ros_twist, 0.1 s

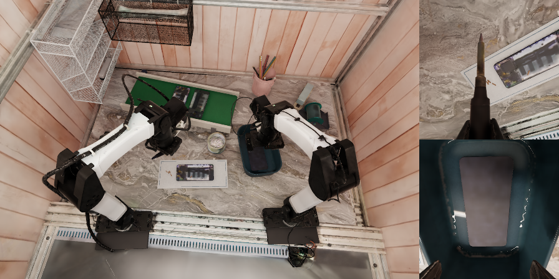R 247 -213 98, -1 0 -100, 6 -100 0, 86. L 222 139 154, 5 3 -100, -53 -85 -5, 18. Camera -151 0 942, 46 -2 -89, -3 -100 0

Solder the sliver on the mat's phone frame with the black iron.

right_twist: {linear: {x: 0.000, y: 0.000, z: 0.000}, angular: {x: 0.00, y: 0.00, z: 0.00}}
right_gripper: {position: 0.087}
left_twist: {linear: {x: -0.037, y: 0.147, z: -0.024}, angular: {x: -0.01, y: -0.02, z: 0.17}}
left_gripper: {position: 0.000}
